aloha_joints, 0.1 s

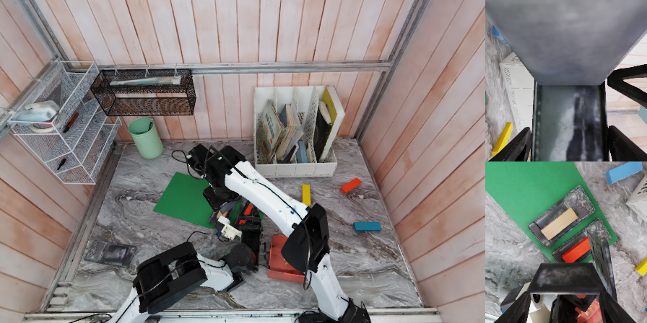R joints 44 123 128 -85 12 11, 346 -28 196, 26 -4 -96, 48 -86 16, 65. L joints -66 133 65 83 -55 -84, 330 -107 154, 97 -18 15, -12 13 98, 75. Camera -77 -55 889, 63 -4 -78, -9 -100 -2
[-1.160, 2.322, 1.126, 1.449, -0.965, -1.471, 0.84, 0.762, 2.140, 2.242, -1.491, 0.214, 0.201, 0.72]

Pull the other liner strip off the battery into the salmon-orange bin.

[-1.160, 2.322, 1.126, 1.449, -0.965, -1.471, 0.64, 0.762, 2.129, 2.226, -1.480, 0.210, 0.199, 0.74]
